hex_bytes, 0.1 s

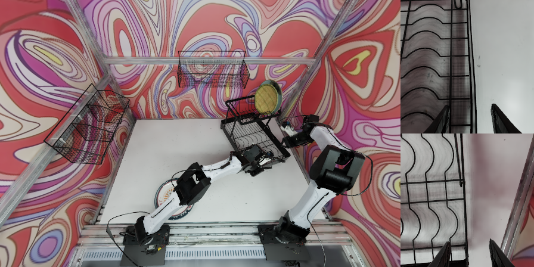R 514 701 490, -8 94 34, 96 -2 29, 50. L 320 734 355, 62 76 21, 32 0 -95, 50. Camera 794, 0 77 63, 100 0 0

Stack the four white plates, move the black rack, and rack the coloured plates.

7F77FC82880080080072C800800800800800800721
